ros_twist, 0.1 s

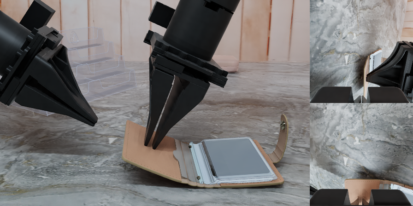R 206 -51 30, -3 41 -91, 4 -91 -41, 6. L 207 17 52, 3 -81 -59, 2 -59 81, 1. Camera -190 -52 187, 96 0 -29, 0 -100 0

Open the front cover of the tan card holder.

right_twist: {linear: {x: -0.010, y: -0.011, z: -0.050}, angular: {x: -0.46, y: 0.04, z: 0.04}}
right_gripper: {position: 0.008}
left_twist: {linear: {x: 0.012, y: 0.042, z: 0.030}, angular: {x: -0.16, y: 0.01, z: 0.10}}
left_gripper: {position: 0.012}
